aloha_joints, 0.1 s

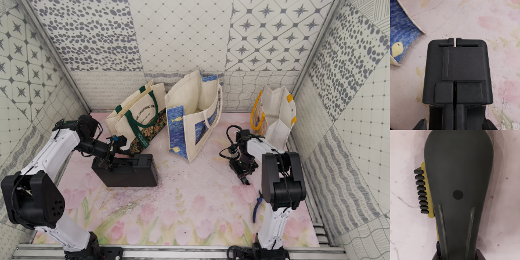R joints 6 109 71 -52 0 -20, 331 -275 17, -3 0 -100, 42 -91 -1, 26. L joints 3 97 83 -78 46 93, 305 204 192, 3 -74 -68, -100 -2 -2, 49. Camera -112 -74 885, 63 2 -77, 1 -100 -1
[0.060, 1.685, 1.454, -1.353, 0.810, 1.631, 0.52, 0.097, 1.905, 1.240, -0.912, 0.006, -0.351, 0.27]

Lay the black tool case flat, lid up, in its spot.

[0.019, 1.646, 1.583, -1.428, 0.645, 1.491, 0.53, 0.097, 1.905, 1.240, -0.912, 0.006, -0.351, 0.00]
